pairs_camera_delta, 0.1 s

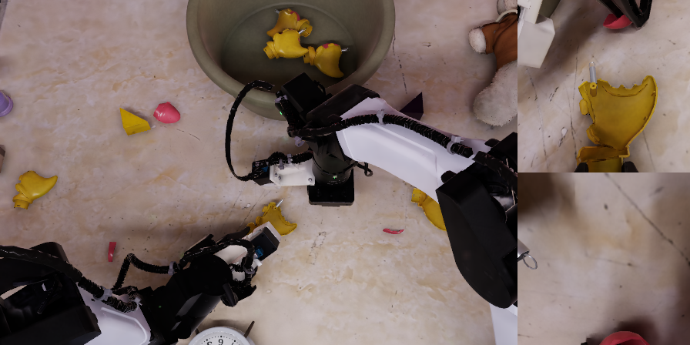R 110 30 887, 5 39 92, 4 -92 39, 15. L -16 103 854, 49 -46 74, 64 77 6, 22. Camera 850, -4 -39 -92

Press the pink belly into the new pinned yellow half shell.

R: position x=+1 y=+0 z=-7 rotation rx=-0.5 ry=+0.5 rz=+0.2 grip=-7 | L: grip=-4
